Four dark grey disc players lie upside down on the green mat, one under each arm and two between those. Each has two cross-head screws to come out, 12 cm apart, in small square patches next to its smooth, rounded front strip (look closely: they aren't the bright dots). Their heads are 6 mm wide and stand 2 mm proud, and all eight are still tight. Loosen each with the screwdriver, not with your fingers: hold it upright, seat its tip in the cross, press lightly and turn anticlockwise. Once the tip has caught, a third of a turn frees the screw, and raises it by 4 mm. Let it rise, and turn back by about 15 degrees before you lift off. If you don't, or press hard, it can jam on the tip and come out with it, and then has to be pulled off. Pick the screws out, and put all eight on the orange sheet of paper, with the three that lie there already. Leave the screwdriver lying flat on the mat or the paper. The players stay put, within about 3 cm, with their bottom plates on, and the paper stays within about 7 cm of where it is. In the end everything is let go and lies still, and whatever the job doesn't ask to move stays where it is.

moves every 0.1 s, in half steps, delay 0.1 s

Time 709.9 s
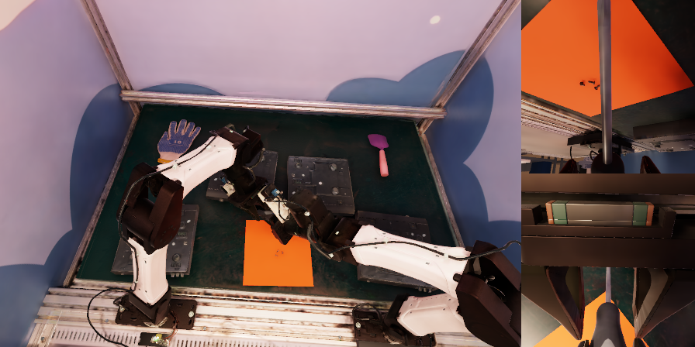C557 R506680333438560550563501578026 L503687335541582460567502575039

hold
L490480507
L481460517
L471440525
L468432530
L445460517505508506500
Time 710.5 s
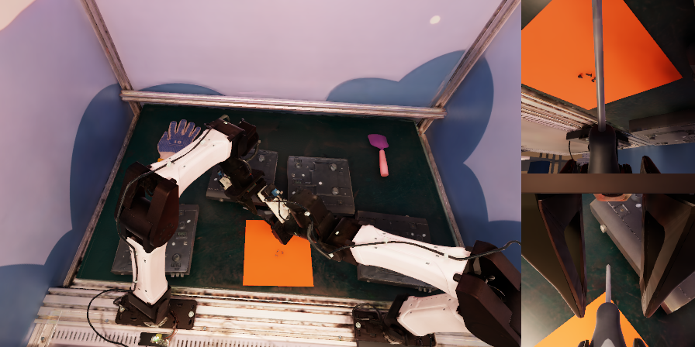C557 R506680333438560550563501578026 L500679339544582463566499575039

L424490506507514512500
L406512499513518517500
R510494507494498492490 L396514502520520520494
R522490516488498484490 L394510503525524519494
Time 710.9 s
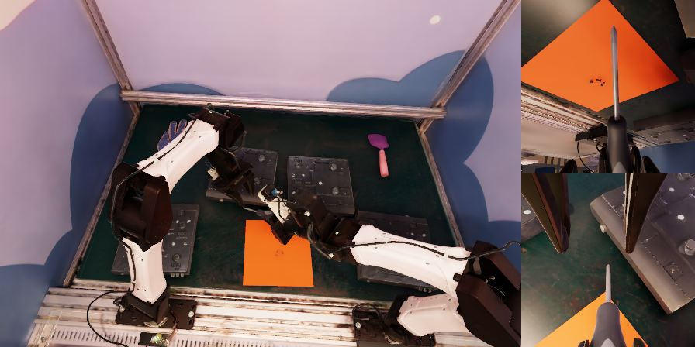C557 R506681333438560550563501578026 L489678341539585465569499572037

R530484520486498478490 L396510509526526520500
R534482522482498473490 L396514509524526522500
R537498512478494469490 L393516509524528522500
R540510507475494464490 L393516509523528523500
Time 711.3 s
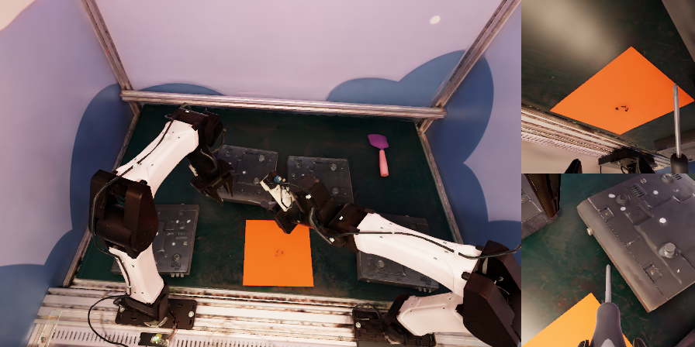C557 R509674339443566548564500577026 L474678342530591472576495565034

R550514507471492459490 L423512509529556511500
R557510509467492454490 L456510509532586498500
R559506508467492457490 L447512510530582502493
R556508500468492459490 L427514513527564509493
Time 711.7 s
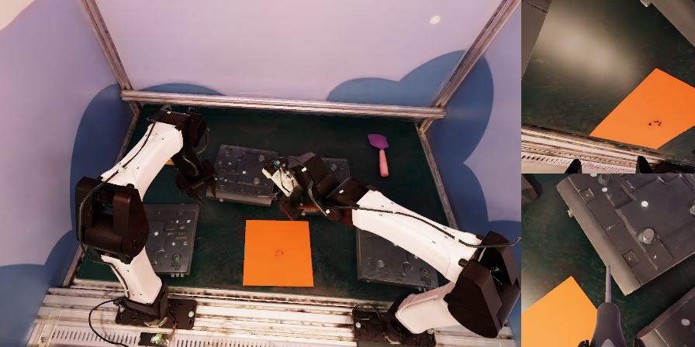C557 R515671345454578542564497577026 L465679342523594476591488541031

R554516489467492460490 L405514515526546518500
R553516487465492461490 L395510520526536520500
R555512490466492463490 L394512523525534523500
R557508492466494463490 L396514522524534525500
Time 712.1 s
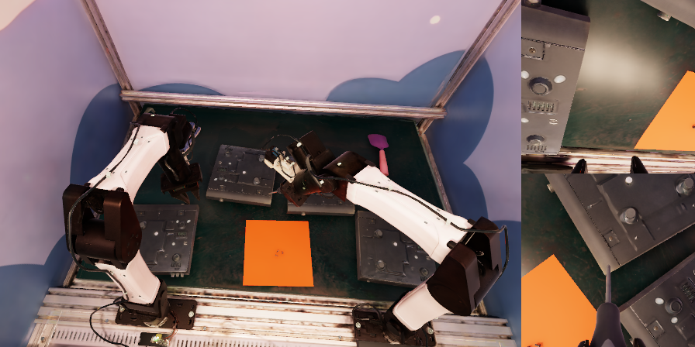C557 R520669348465588533562495578026 L452680343515597483597489524027

R557508489468494464490 L399514522524532525493
R552510485469494466490 L407512524521530524493
R551512481470494468490 L418508525520526523500
R550512479472494471490 L431508522517522522500
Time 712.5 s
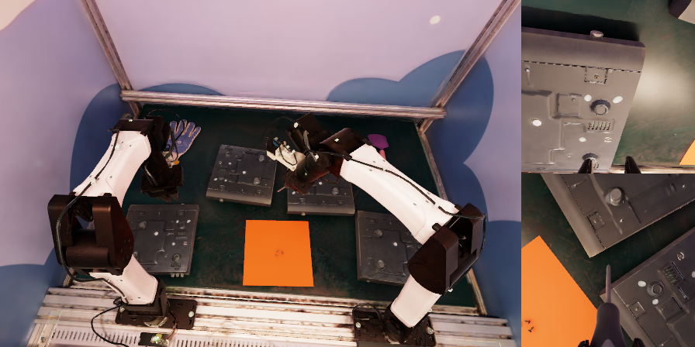C557 R523668351473593526561496579026 L440681344507599490599494513021

R544512479476496473490 L442508519515520519500
R540514477480496477490 L456504519512514516500
R540512480480496477490 L469502519510510513500
R541510484479496476490 L478502517507506510500
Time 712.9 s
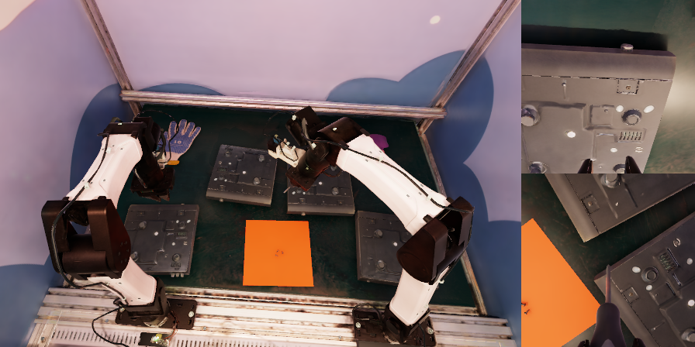C557 R526667351479596520559496581026 L434681345502600494600499505021

R540506490479498476490 L483502513505504509500
R541508488478498474490 L484502512505502509500
R544510481476498475490 L484502512505502509500
R545510480476498475490 L485502514505502509500
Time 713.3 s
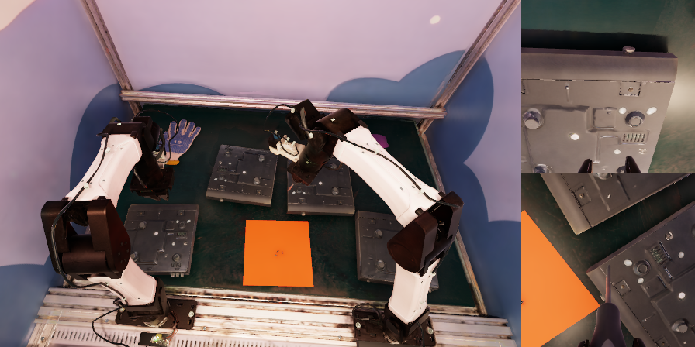C557 R528666354483597517559496581026 L433681345501600495600499504021

R543510477477498477490 L487502510503502508500
R536512475480496480490 L490502507
R531514471481496482490 L495502506
R528514471482498483490 L497502502
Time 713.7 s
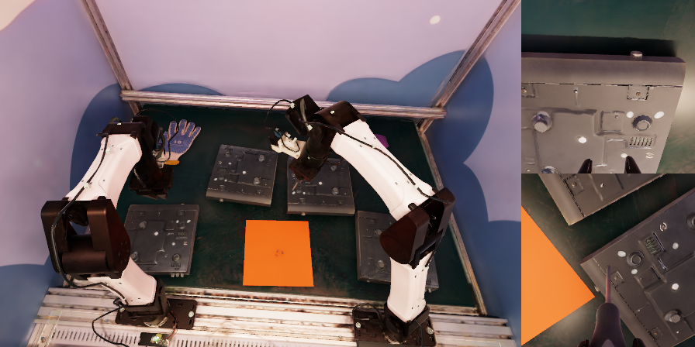C557 R530665355488598514558496581026 L432682346498600496600502503021

R526514475483498485490
R523514477485498487490
R521512479487498490490
R518508481488500491490
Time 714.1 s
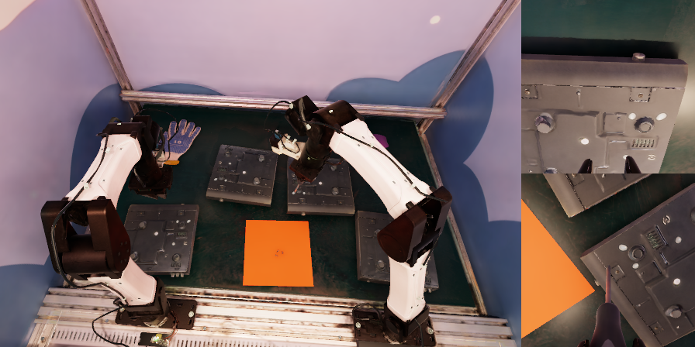C557 R531666354491599511558497582026 L432682347497600497600503503021

R515502486492500493490
R508502491
R502502496
hold
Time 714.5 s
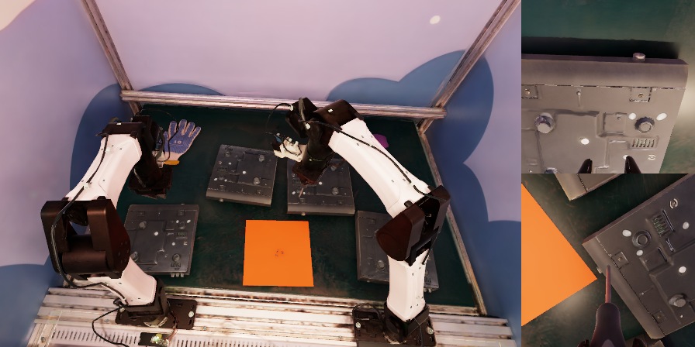C557 R533667352494600507557498582026 L432682347497600497600503503021

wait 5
R504510505502512503490
R506518508501522504490
R510524510501528504490
R509512508502524503490
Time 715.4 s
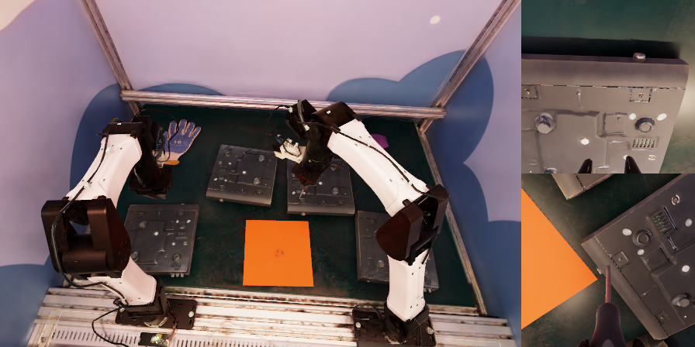C557 R534670353495600506562498578026 L431682347497600496600503503021

R504502505502560509490
R501496502500598510490
R502496499497630512490
R503494498495646514490
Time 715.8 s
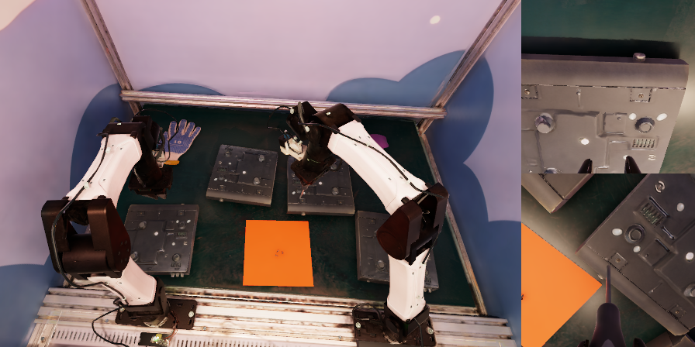C557 R534671353495600508585500552026 L431682347497600496600503503021

R503494498497654515490
R503494498497658515490
R506498498497624512490
R507502500500588510490
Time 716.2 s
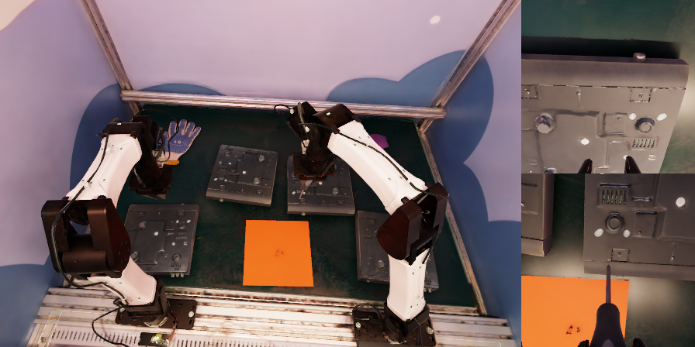C557 R534671353496600508599505486026 L431682347497600496600503503021

R510506503500558507490
R510506503503542508490
R509502505505534506490
R507496502505522506490
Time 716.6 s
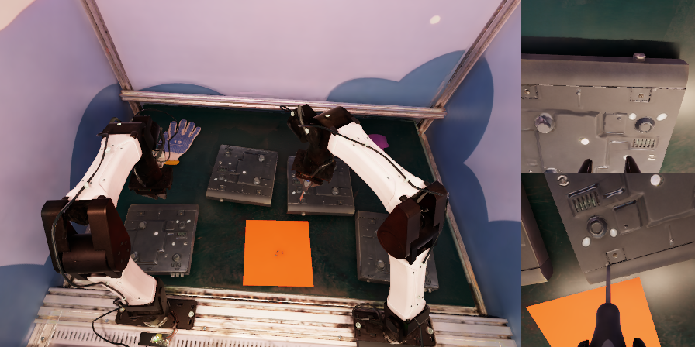C557 R535675354497600507593505463026 L431682347497600496600503503021

R504486502508514507490
R503482500508510507490
R503482498506506505490
R503480498506506505490
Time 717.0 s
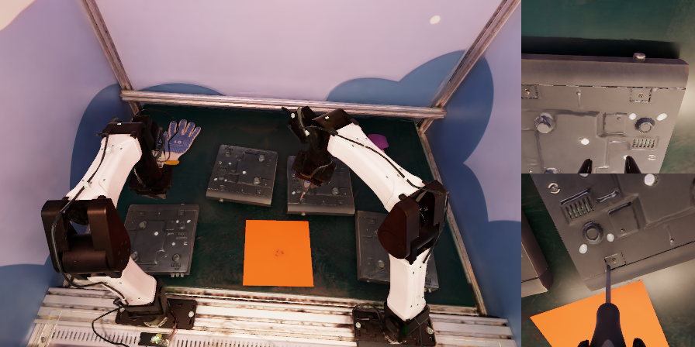C557 R535676354497600507591506459026 L431682347497600496600503503021

R505478496506504505490
R503480498505504504490
R502486499
hold
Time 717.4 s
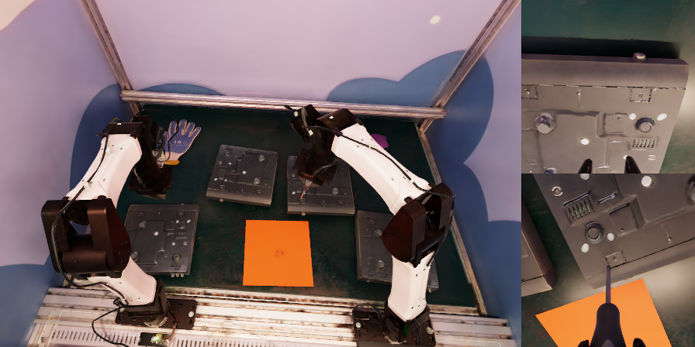C557 R536673354495599510590509457026 L431682347497600496600503503021

hold
R499504498
R499504498
R499504498
R499504498
R499504498
R500504500
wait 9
R503508500
R506512501
R510516500
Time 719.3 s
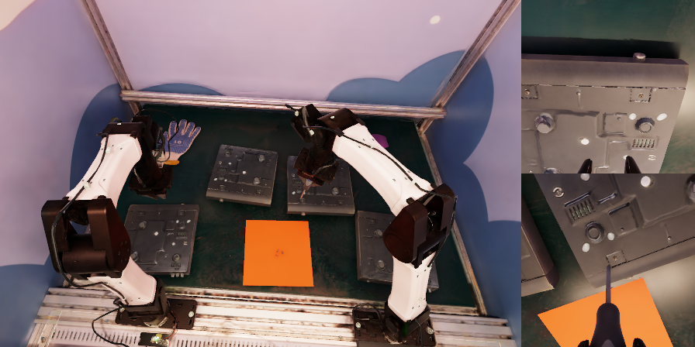C557 R536674354495599510590508457026 L431682347497600496600503503021

R511510501
R510502503
R506492505
R504490505
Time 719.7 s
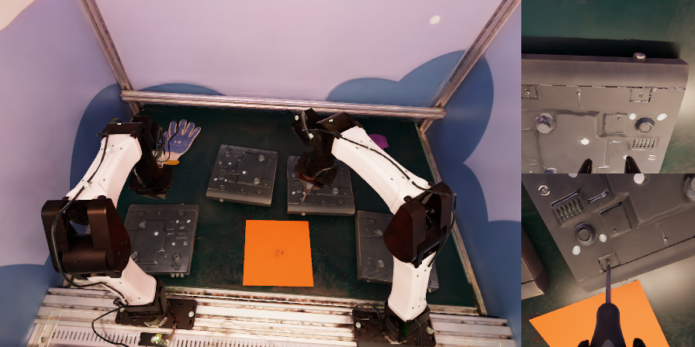C557 R537677353497600508589507456026 L431682347497600496600503503021

R504488505
R504488505
R505488504
R504488502
R504488502
R504488502
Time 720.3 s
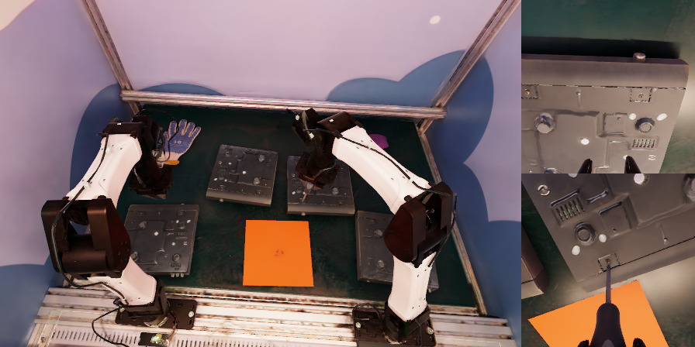C557 R537677353496600508590507456026 L431682347497600496600503503021

R503490500
R500496500
hold
hold
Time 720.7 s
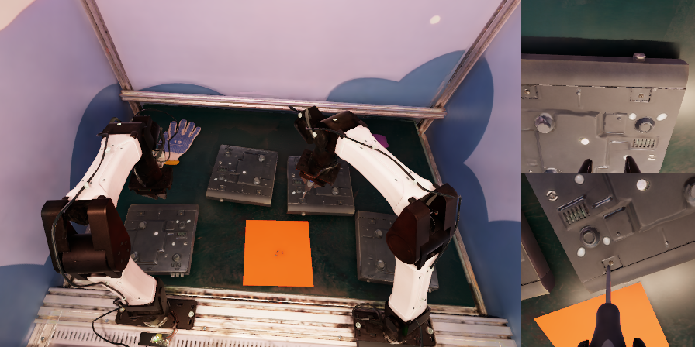C557 R538675354495599510590509456026 L431682347497600496600503503021

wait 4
R500506500
R500510500497500500490
R500514500496500498490
R500518500
R497522500493500498490
R498524501493500498490
R498526501493500498490
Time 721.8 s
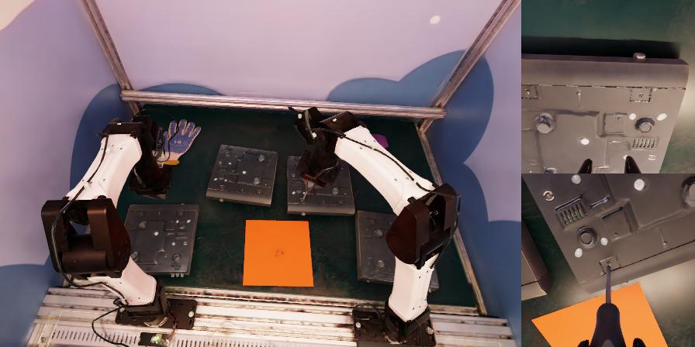C557 R538676354495599510590509456026 L431682347497600496600503503021

R497530502492500496490
R497534502492500496490
R497536502489500496490
R498532501492500496490
R500500500500500500490
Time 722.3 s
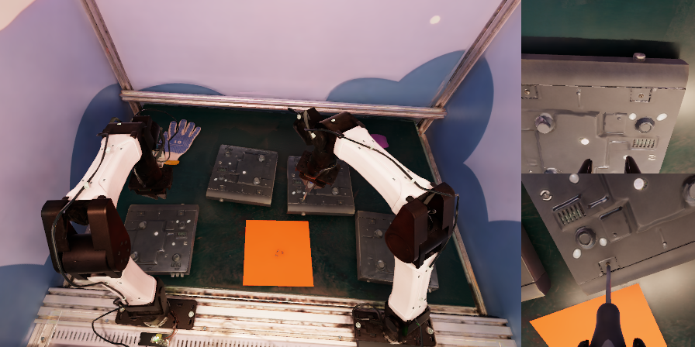C557 R538677354496599509590508456026 L431682347497600496600503503021

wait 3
R499502498498516501490
R499504496498532504490
R500504497496548505490
R500506497496556505490
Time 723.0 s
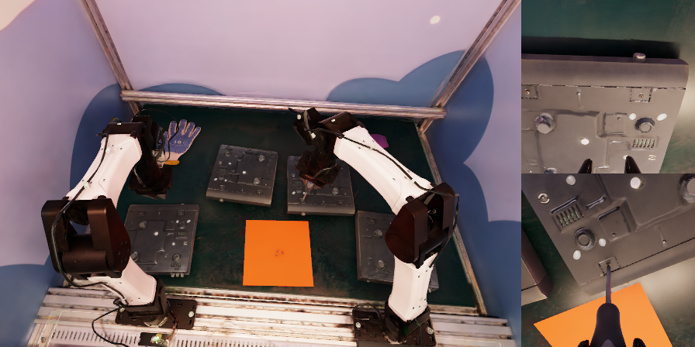C557 R538677354496599509586508450026 L431682347497600496600503503021

R499506496496558505490
R499506496495560506490
R500506497495562506490
R500506497495562506490
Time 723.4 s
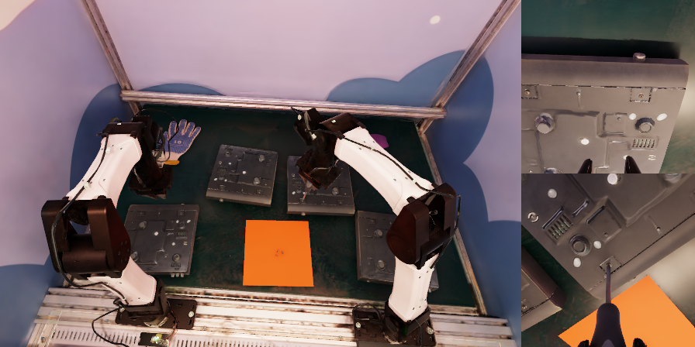C557 R538677354496599510568510427026 L431682347497600496600503503021

R499508496495542504490
R499512496496522501490
R499512496496502498490
R499512496496488498490
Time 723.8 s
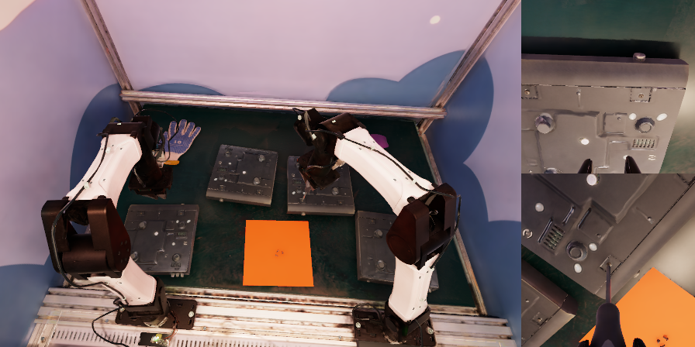C557 R538677354496599509557510418026 L431682347497600496600503503021

R500514497498480497490
R500516497498472497490
R500518497498468497490
R502518499498468497490
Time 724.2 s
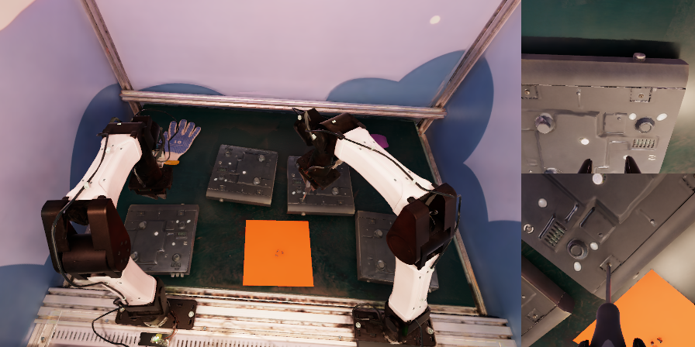C557 R538677354496599510565510424026 L431682347497600496600503503021

R500518497498466497490
R500516497498466497490
R500516497498462497490
R500516497496460495490
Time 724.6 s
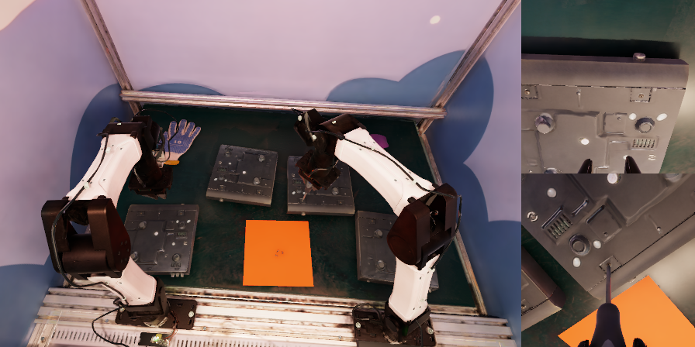C557 R538677354495599510576510436026 L431682347497600496600503503021

R500516497496470495490
R500516497496480498490
R500516497496490498490
R500516497496494498490
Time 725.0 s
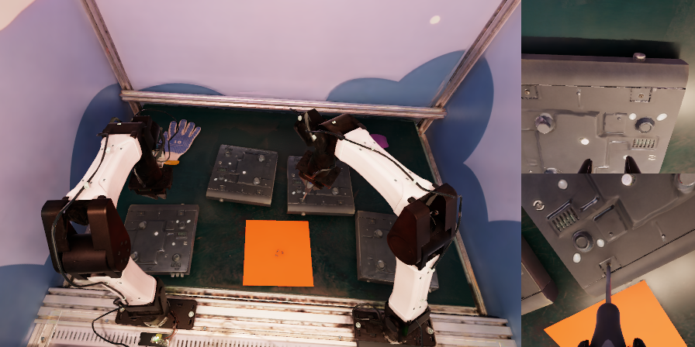C557 R538677354495599510583510445026 L431682347497600496600503503021

R500500500500500500490
hold
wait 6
R500500500502484499490
R498498501503468498490
